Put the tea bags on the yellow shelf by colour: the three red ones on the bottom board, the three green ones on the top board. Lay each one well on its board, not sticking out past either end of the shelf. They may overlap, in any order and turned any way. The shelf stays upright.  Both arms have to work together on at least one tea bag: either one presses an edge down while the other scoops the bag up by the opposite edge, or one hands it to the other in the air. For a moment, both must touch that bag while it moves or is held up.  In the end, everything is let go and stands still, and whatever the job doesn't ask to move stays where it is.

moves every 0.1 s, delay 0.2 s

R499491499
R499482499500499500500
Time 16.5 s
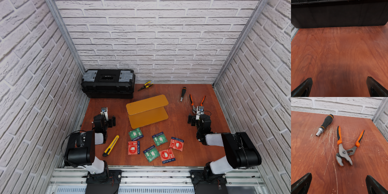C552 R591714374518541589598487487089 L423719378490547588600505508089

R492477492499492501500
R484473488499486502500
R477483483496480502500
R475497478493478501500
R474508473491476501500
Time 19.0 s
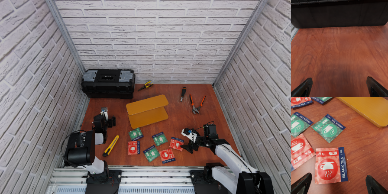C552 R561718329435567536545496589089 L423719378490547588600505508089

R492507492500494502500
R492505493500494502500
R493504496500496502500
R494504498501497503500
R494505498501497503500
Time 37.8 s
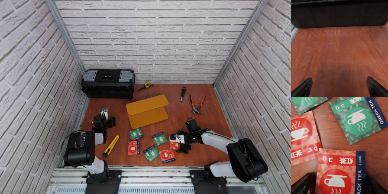C552 R552730327447585508510497599088 L423719378490547588600505508089

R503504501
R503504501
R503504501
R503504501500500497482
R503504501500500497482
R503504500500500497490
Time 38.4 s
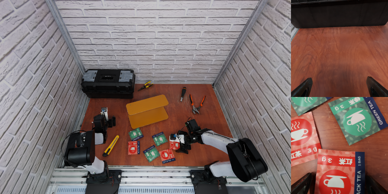C552 R551730328447584508510497599081 L423719378490547588600505508089

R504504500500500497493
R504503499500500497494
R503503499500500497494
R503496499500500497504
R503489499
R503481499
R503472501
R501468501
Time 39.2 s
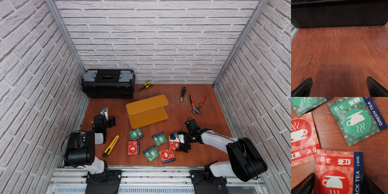C552 R552730328449586508510497599076 L423719378490547588600505508089

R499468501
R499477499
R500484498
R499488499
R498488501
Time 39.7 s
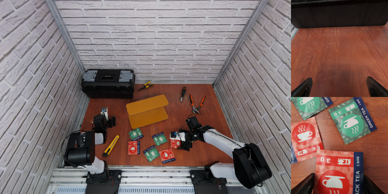C552 R553723328451587508510497599076 L423719378490547588600505508089

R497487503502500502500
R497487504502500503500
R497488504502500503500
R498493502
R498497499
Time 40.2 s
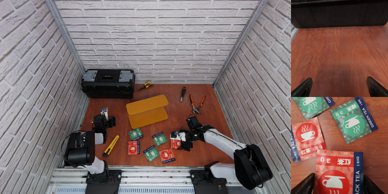C552 R552721328451586509510496599071 L423719378490547588600505508089

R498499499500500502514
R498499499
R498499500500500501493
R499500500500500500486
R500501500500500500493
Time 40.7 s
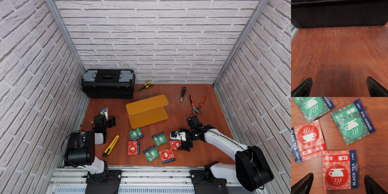C552 R552720328449586509510496599078 L423719378490547588600505508089

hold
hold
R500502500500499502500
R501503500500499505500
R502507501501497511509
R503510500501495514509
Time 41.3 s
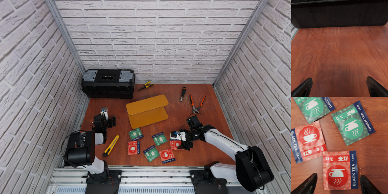C552 R552720328448585509511496599070 L423719378490547588600505508089

R501510498501494513505
R498508498501493514507
R497507499502492516507
R498508498502493515500
R498507497502493513500
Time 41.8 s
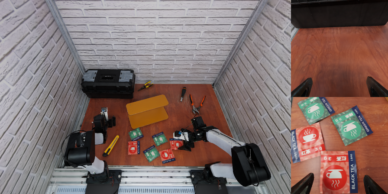C552 R554723329435575507509498600085 L423719378490547588600505508089

R497505496502494511500
R498503497502495508500
R499503496501497505500
R499503495500498503500
R499504494
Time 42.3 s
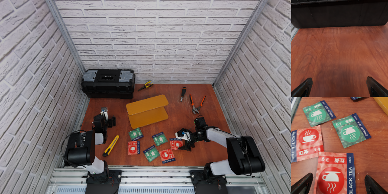C552 R553724330426567506504496600085 L423719378490547588600505508089

R500504494
R500504494
R501504495
R501503496
R501502498
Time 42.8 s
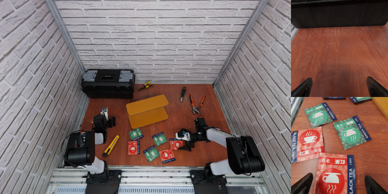C552 R553725330425566505503496600085 L423719378490547588600505508089

hold
hold
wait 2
R504504497498502500500
R508507495497503500500
R509508495497503500500
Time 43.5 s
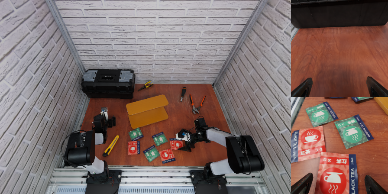C552 R553725329425565505504497600085 L423719378490547588600505508089

R505508497
R501508499
R499507500
R499507502
R500508503
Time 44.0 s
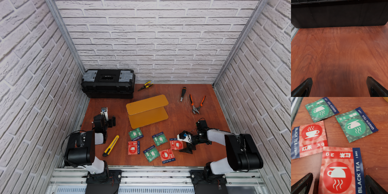C552 R556729327425566504507501600085 L423719378490547588600505508089

R500508501
R501509500
R503510499500501497500
R503510499499501496500
R504509498498501496500
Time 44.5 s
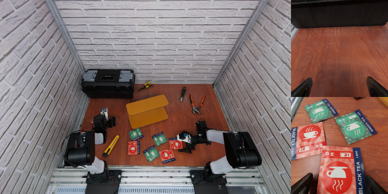C552 R554729328422562506506498600085 L423719378490547588600505508089

R505509498498501495500
R505509498498501495500
R505509498498501495500
R505509498498501495500
R504508497498501495500
R504507497498501495500
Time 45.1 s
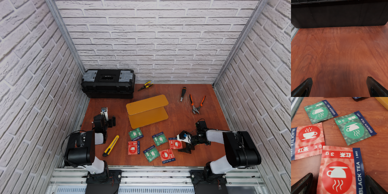C552 R554730328421562506506497600085 L423719378490547588600505508089

R504507497497501495500
R505507497497501495500
R505507497497501495500
R504507497497501495500
R504507497497501495500
R504507497497501495500
R505507497497501495500
R505507497497501495500
R505498498497501495500
R504489497497501495500
R504479497497501495500
R503469497498501497500
R500471500
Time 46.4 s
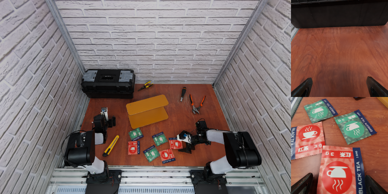C552 R556729328425566506507499600085 L423719378490547588600505508089

R497476503
R496484502501499503500
R495486503502499504500
R495485506503499504500
R494485508504499504500
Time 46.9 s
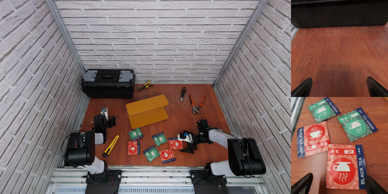C552 R557725326427569504507502600085 L423719378490547588600505508089

R495486507504499504500
R495489504503499504500
R496493501501500504500
R497496500501500503500
R498498501
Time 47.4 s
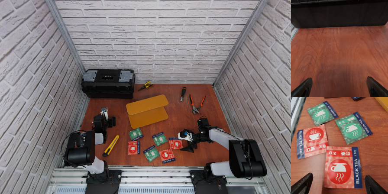C552 R556722328426567505507500600085 L423719378490547588600505508089

hold
hold
hold
hold
hold
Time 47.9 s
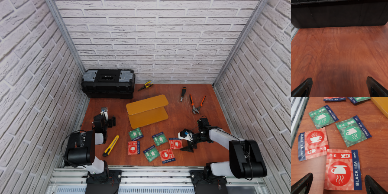C552 R556722328425565506507499600085 L423719378490547588600505508089

hold
hold
R500502499
R500502498
R501502498
R501501498
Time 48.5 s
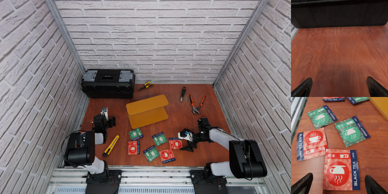C552 R556722328425565507507498600085 L423719378490547588600505508089

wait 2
R499504500
R499507502
R498509504499499500500
R498511505
R498511505
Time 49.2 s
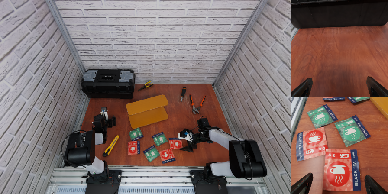C552 R555723328425565506507499600085 L423719378490547588600505508089

R498509506
R497508505
R498509503
R498507502
R499505501
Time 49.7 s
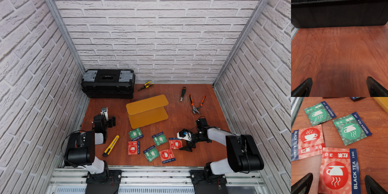C552 R555726330425565506506499600085 L423719378490547588600505508089

R499503501
R499503500
R499503500
R499503500
R500503500
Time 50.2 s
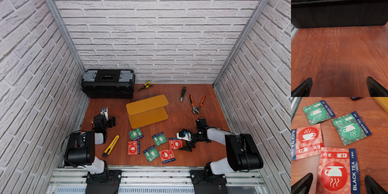C552 R555726330425565506507498600085 L423719378490547588600505508089

hold
hold
hold
hold
R499503500
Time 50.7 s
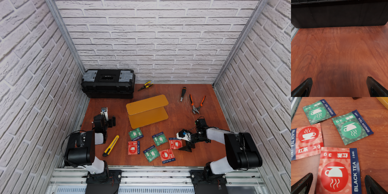C552 R555727330425565505506500600085 L423719378490547588600505508089

R499506500
R499507499
R499509498
R499509499
R499507500
R500506500
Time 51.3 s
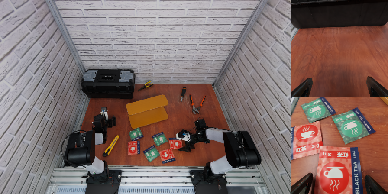C552 R554730329425565505506500600085 L423719378490547588600505508089

R500506500
R501506498
R501506497
R502505496
R502505496498500498500
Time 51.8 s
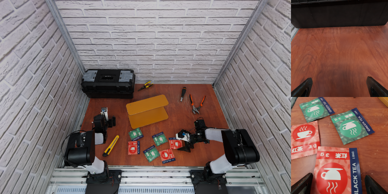C552 R554730331423564506506498600085 L423719378490547588600505508089

R502505496498500497500
R502505496498500497500
R503505496498500497500
R503505496498500498500
R503505496498500498500
R502505496498500498500
R502505496498500498500
R503505496498500498500
R503505496498500498500
R502505496498500498488
R503505496498500497488
R503505496498500497493
R503504496498501498500
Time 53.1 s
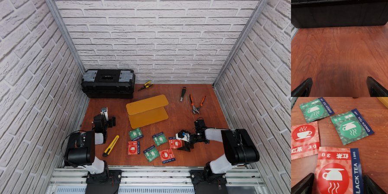C552 R553730331423563506506498600078 L423719378490547588600505508089

R502504496
R502504496
R502504496498500498506
R503504496498500498500
R503504496498500498500
R502504496498500498500
R502504496498500498500
R503504496498500498500
R503504496498500497500
R503504496498500497500
R503504496498500498500
R503504496498500498500
R503504496498500498500
R502504496498500498500
R503504496498500498500
R503504496498500498500
R503504496498500497500
R503504496498500498500
R503504496498500498500
R503504496498500498500
R503497496498500498500
R503490496498500498500
R503481496498500498500
R502473497
R501469501
R498466506503500501500
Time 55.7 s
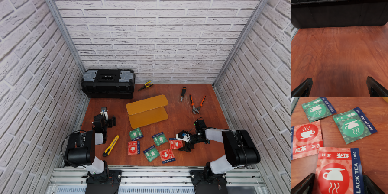C552 R555729328425566503506502600078 L423719378490547588600505508089

R497472508504500502500
R496479508504500503500
R496483508504500504500
R496484510505500504500
R496484511506500504500
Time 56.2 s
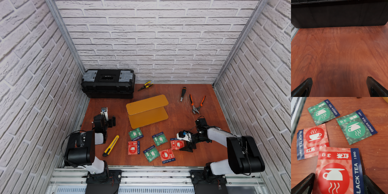C552 R555725327427568502506504600078 L423719378490547588600505508089

R496484512506500504500
R496485511506500504500
R496488508504500504500
R497493503502500503500
R497496501
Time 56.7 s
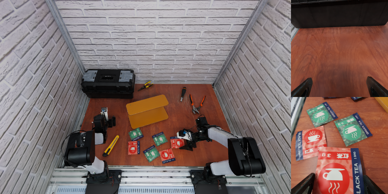C552 R555722329426567505506500600078 L423719378490547588600505508089

R498498500
hold
hold
hold
hold
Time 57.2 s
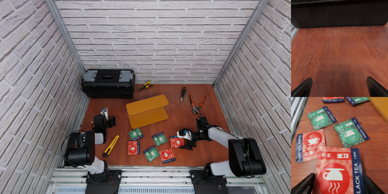C552 R554721330425566505506500600078 L423719378490547588600505508089

R499499506500504501500
R497497511501507501500
R494494522501513502500
R492493529501518503500
R490493533501522503500
R490494536501524503500
